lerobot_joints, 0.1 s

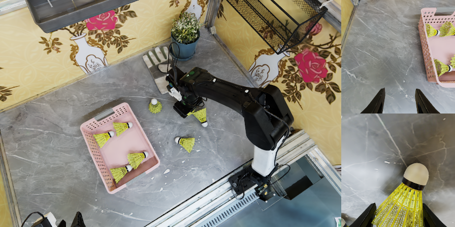R joints 15 118 86 -61 -2 0, 360 -204 32, -3 0 -100, 26 -97 -1, 62. L joints 1 24 35 -54 0 0, 185 303 172, 74 0 -67, 0 -100 0, 44. Camera 155 -3 754, 29 -17 -94, -48 -88 1
{"right_j1.pos": 15.0, "right_j2.pos": 118.4, "right_j3.pos": 86.3, "right_j4.pos": -60.5, "right_j5.pos": -1.6, "right_j6.pos": -0.2, "right_grip.pos": 68, "left_j1.pos": 1.2, "left_j2.pos": 24.3, "left_j3.pos": 35.5, "left_j4.pos": -53.9, "left_j5.pos": 0.3, "left_j6.pos": 0.5, "left_grip.pos": 48}

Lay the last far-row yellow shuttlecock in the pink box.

{"right_j1.pos": 14.9, "right_j2.pos": 118.4, "right_j3.pos": 86.7, "right_j4.pos": -60.5, "right_j5.pos": -1.8, "right_j6.pos": -0.3, "right_grip.pos": 60, "left_j1.pos": 1.2, "left_j2.pos": 24.3, "left_j3.pos": 35.5, "left_j4.pos": -53.9, "left_j5.pos": 0.3, "left_j6.pos": 0.5, "left_grip.pos": 49}
